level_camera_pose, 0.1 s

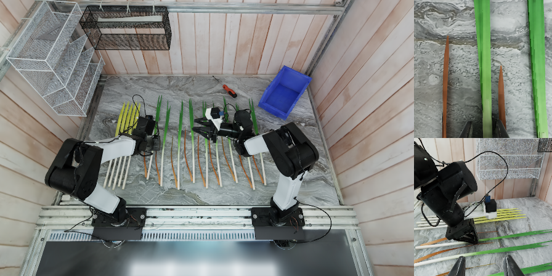R -38 724 459, -98 1 18, 18 2 98, 33. L -244 881 465, 1 87 50, 100 1 -3, 22. Camera 895, 0 88 48, 100 -1 0
R491681365402501518518502598033 L439720366501587550600501497022

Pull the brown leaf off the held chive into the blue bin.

R491681365402501518518502598032 L439721365502588548600501496006
